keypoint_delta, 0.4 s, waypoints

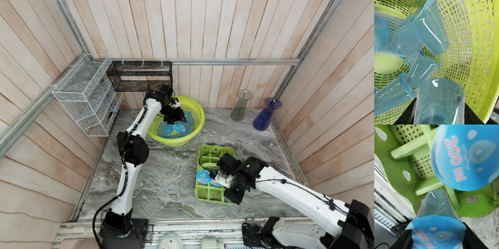R 199 697 185, 1 100 -1, 52 0 86, 57. L -35 642 547, 54 84 9, 84 -53 -13, 48. Camera 799, 0 77 64, 100 0 0

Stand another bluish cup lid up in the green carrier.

R499515501521501538478500468 L500500500464523505536478495
